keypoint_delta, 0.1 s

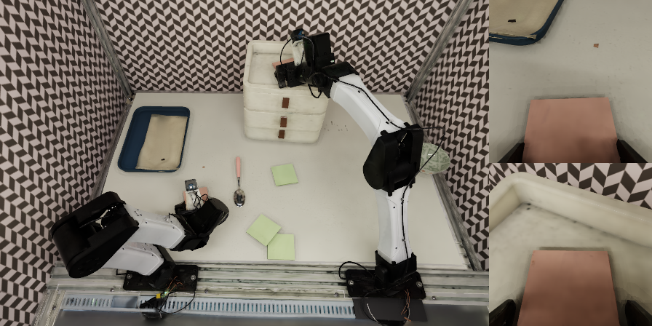R 131 604 763, -29 54 79, 94 0 35, 93. L -172 845 432, -18 55 81, 98 1 21, 76. Camera 859, -2 82 57, 100 2 0

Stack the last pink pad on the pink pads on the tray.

R504478484501512494511512493 L498500498455507487535503505
